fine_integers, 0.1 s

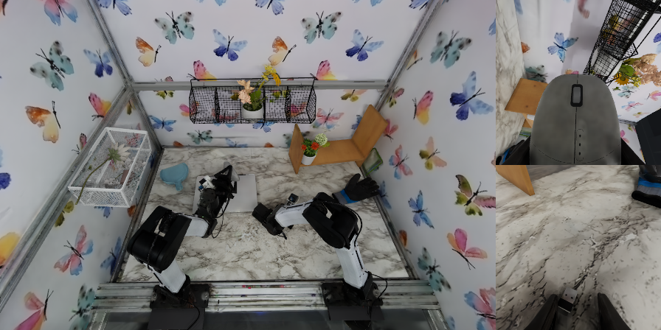R 340 -142 13, 66 -57 -48, -64 -76 2, 38. L 408 126 203, 92 -39 5, 5 25 97, 62. Camera -119 65 884, 64 -1 -77, -1 -100 0
33953,-14191,1290,22860,-8183,13393,3794,40790,12631,20272,11849,10226,7262,6165

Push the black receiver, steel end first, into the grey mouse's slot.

33945,-14201,1294,22870,-8155,13397,3629,40775,12623,20277,11840,10221,7268,5130
